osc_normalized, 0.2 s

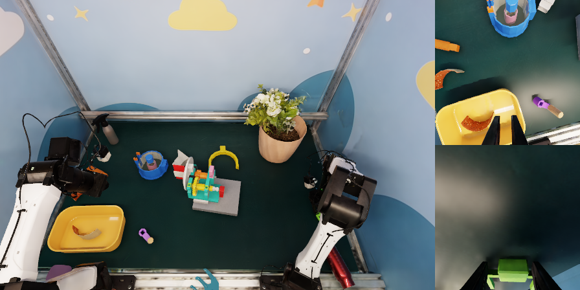R 272 -483 17, -25 -7 -97, 33 -95 -2, 51. L 259 306 230, 40 -11 -91, -26 -96 0, 14. Camera -117 -63 898, 63 0 -77, 0 -100 0

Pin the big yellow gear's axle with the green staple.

[-0.003, -0.001, -0.002, 0.000, 0.000, 0.000, -0.03, 0.000, 0.000, 0.000, 0.000, 0.000, 0.000, 0.71]
